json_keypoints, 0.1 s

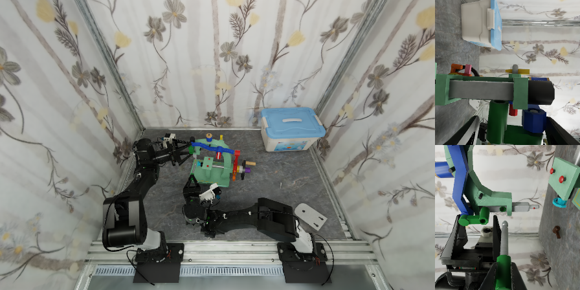R 242 166 218, 99 12 2, 2 2 -100, 14. L 356 184 275, 36 -93 -3, 2 -3 100, 67. Camera -126 60 897, 63 0 -78, 0 -100 0
{"right": {"points": [122.5, 152.5, 215.4, 241.4, 166.2, 234.4, 242.0, 166.8, 200.9]}, "left": {"points": [313.3, 296.4, 279.2, 357.1, 183.2, 318.7, 355.6, 185.7, 231.7]}}

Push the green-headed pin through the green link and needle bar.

{"right": {"points": [122.5, 152.5, 215.5, 241.5, 166.3, 227.8, 241.8, 166.6, 207.8]}, "left": {"points": [311.6, 296.5, 282.7, 352.2, 182.3, 322.6, 351.7, 184.8, 235.8]}}
